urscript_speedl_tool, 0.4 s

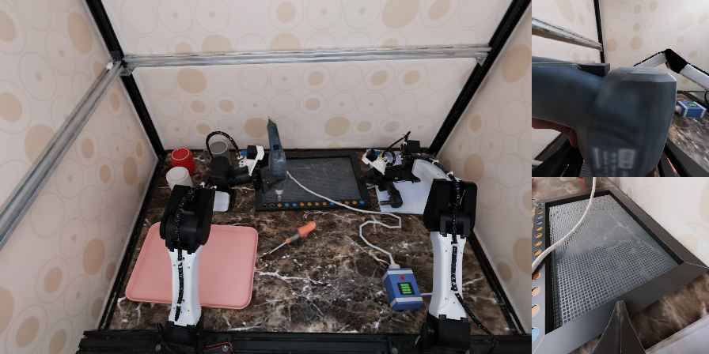R 343 844 706, -74 59 33, 42 1 91, 0. L 21 670 608, 98 -9 17, 18 4 -98, 77. Camera 877, -2 76 65, 100 3 0

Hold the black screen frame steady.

speedl(in_tool([0.000, 0.000, 0.000, 0.00, 0.00, 0.00]), a=5) # right
rq_move(255) # right
speedl(in_tool([-0.003, 0.001, -0.001, 0.00, -0.01, -0.01]), a=5) # left
rq_move(157) # left
